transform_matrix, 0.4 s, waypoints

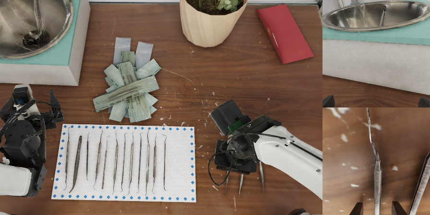R 188 -198 15, -2 0 -100, -20 -98 1, 34. L 354 327 96, 95 22 -21, 20 -97 -10, 92. Camera -2 -1 850, 40 -1 -92, -1 -100 1
right matrix: 0.979 -0.204 -0.024 0.188 -0.204 -0.979 -0.003 -0.198 -0.023 0.008 -1.000 0.015; gripper: 0.034
left matrix: 0.222 0.203 0.954 0.354 -0.052 -0.974 0.220 0.327 0.974 -0.099 -0.205 0.096; gripper: 0.092

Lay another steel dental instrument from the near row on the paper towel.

right matrix: 0.981 -0.195 -0.017 0.191 -0.195 -0.981 0.003 -0.199 -0.017 0.001 -1.000 0.013
left matrix: 0.222 0.203 0.954 0.354 -0.052 -0.974 0.220 0.327 0.974 -0.098 -0.205 0.097
